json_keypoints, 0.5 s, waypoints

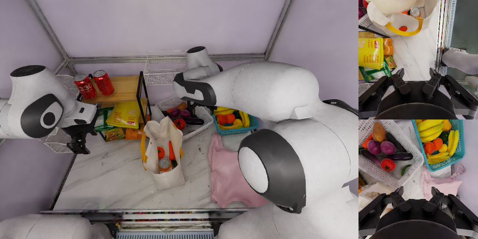R 512 -196 266, -7 -16 -98, -28 -94 18, 83. L 304 277 339, 0 0 -100, -100 1 0, 76. Camera -33 -81 881, 63 1 -77, -1 -100 -2
{"right": {"points": [520.5, -176.1, 383.8, 526.2, -147.1, 256.7, 497.6, -243.9, 274.8]}, "left": {"points": [304.1, 277.3, 459.5, 255.8, 277.4, 339.5, 352.3, 276.3, 339.5]}}

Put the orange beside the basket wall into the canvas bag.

{"right": {"points": [665.1, -318.8, 326.0, 664.5, -272.5, 204.0, 610.7, -359.3, 214.5]}, "left": {"points": [304.0, 277.5, 459.5, 255.4, 277.7, 339.5, 352.7, 276.5, 339.5]}}
